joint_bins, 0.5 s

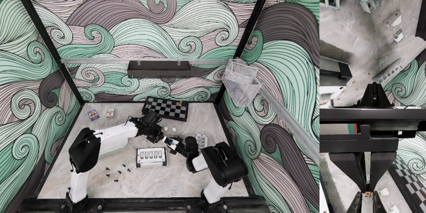R joints 18 96 18 63 -29 -37, 324 -109 110, 65 73 -22, 72 -50 49, 16. L joints -44 118 91 -31 12 -99, 340 -88 109, 23 -53 -82, 70 -49 51, 7. Camera -123 -65 854, 69 -1 -72, 0 -100 1

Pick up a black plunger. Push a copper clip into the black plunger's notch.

127 129 129 128 127 128 48 128 127 127 129 128 127 0
